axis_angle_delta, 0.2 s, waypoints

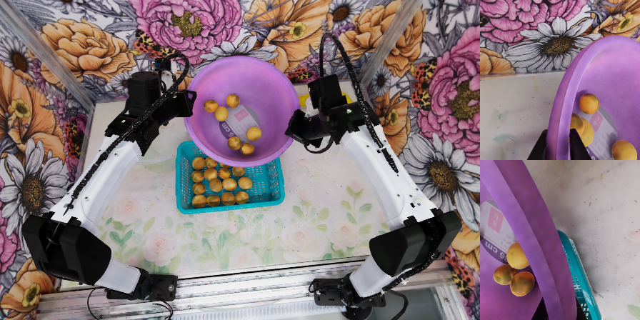R 416 -128 212, 35 36 -87, -26 -85 -46, 16. L 505 164 270, 79 -37 -48, -22 -91 35, 19. Camera 45 4 822, 42 2 -91, 2 -100 -1

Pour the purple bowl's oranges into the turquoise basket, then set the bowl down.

right position: 3.3 0.8 5.1; rotation: 0.10 -0.98 0.15 13.7; gripper: 0.0
left position: -0.9 0.6 7.6; rotation: -0.23 -0.97 0.00 11.4; gripper: 0.0
